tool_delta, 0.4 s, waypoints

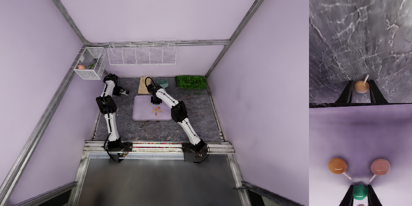R -1 834 396, 0 100 -2, 100 0 -3, 23. L -389 836 506, -6 100 2, -14 1 -99, 25. Camera 850, -2 90 44, 100 3 0

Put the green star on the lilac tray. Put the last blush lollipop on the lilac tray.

R501498498501501500512 L505499511500502502487
